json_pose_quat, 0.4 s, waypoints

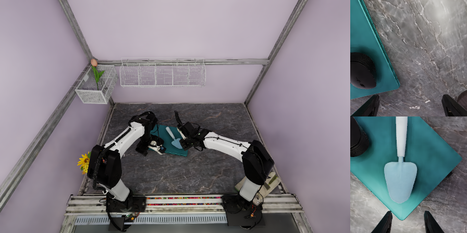R 315 -15 102, 40 24 -89, 54 -84 1, 44. L 268 204 118, -2 2 -100, -89 46 3, 81. Camera -122 51 900, 63 -1 -78, -1 -100 0
{"right": {"position": [0.315, -0.015, 0.102], "rotation": [0.061, -0.932, -0.272, -0.231], "gripper": 0.044}, "left": {"position": [0.268, 0.204, 0.118], "rotation": [0.005, 0.519, -0.855, -0.015], "gripper": 0.081}}

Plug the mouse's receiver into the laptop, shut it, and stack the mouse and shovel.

{"right": {"position": [0.313, -0.017, 0.114], "rotation": [0.065, -0.931, -0.266, -0.240], "gripper": 0.045}, "left": {"gripper": 0.082}}
